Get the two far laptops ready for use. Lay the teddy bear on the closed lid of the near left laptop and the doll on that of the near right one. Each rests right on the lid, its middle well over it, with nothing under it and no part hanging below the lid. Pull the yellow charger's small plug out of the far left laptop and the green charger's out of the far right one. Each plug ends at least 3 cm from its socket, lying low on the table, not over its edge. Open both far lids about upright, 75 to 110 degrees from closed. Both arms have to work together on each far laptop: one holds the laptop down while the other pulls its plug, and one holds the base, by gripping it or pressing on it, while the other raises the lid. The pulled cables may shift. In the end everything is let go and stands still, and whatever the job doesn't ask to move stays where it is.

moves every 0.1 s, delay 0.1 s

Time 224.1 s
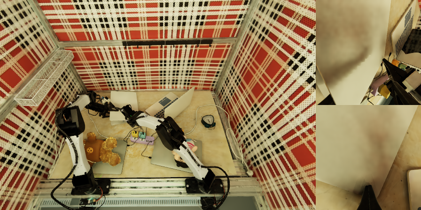C550 R453704391485579560567464565000 L420692397573567511566426512069

R453445481521476499500
R453442494524478501500
R464437508522486506500
R465441513522486506500
R465449514523485505500
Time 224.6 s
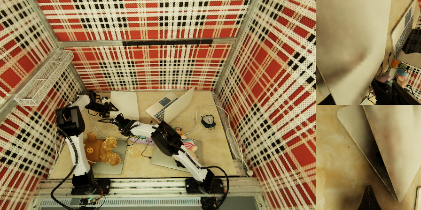C550 R440705379474575561539451578000 L420692397573567511566426512069

R460455512524483503500
R466459510520487505500
R470465510519487504500
R473463513519487504500
R475463516518488505500
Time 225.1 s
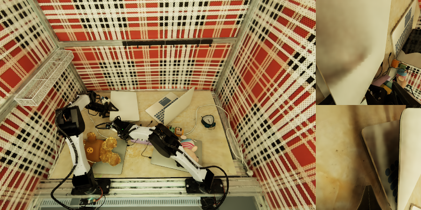C550 R433707378466570563519439577000 L420692397573567511566426512069

R477465515516491506500
R480464514514494507500
R482463514513496508500
R484464513511498508500
R486466513510499509500
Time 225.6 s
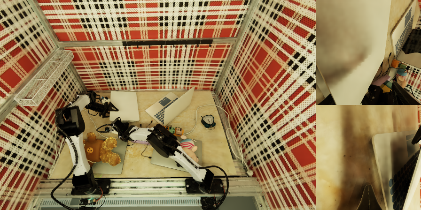C550 R430710378462567564507433574000 L420692397573567511566426512069

R487469512508501509500
R487471512507501508500
R488473512507502508500
R489472511506502507500
R490472510506502507500
